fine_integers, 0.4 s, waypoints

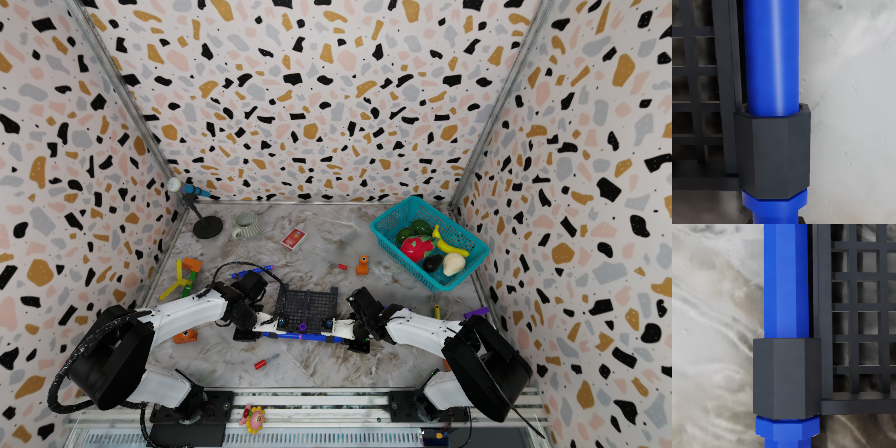R 170 -90 19, 6 47 -88, 100 -7 3, 16. L 189 164 22, -1 -18 -98, -100 8 0, 15. Camera -114 -55 889, 64 -1 -76, 0 -100 1
16981,-9008,1947,-20259,-18937,-5432,1571,18900,16362,2179,20365,-22041,1929,1545

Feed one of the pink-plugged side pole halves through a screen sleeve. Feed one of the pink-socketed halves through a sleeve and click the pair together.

15882,-7762,1854,-20594,-18361,-5469,0,19073,17416,2217,19773,-22537,2063,0
